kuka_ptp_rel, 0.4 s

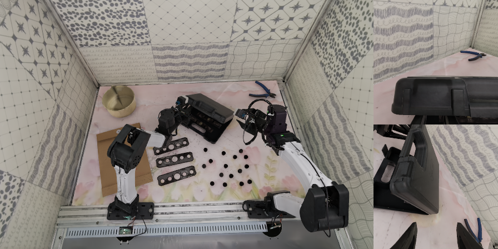R joints 7 68 46 -8 -24 -52, 358 -195 202, 73 49 -48, 69 -49 54, 50. L joints -27 114 53 55 9 2, 464 39 140, 80 -59 -12, -59 -81 1, 21. Camera -139 38 977, 51 2 -86, -1 -100 -2

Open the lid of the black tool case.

R: PTP_REL {A1 9.21, A2 0.74, A3 -13.23, A4 15.80, A5 8.19, A6 -0.96}
R: GRIP(73.8)
L: PTP_REL {A1 0.00, A2 0.00, A3 -0.08, A4 0.18, A5 0.00, A6 0.00}
L: GRIP(19.7)
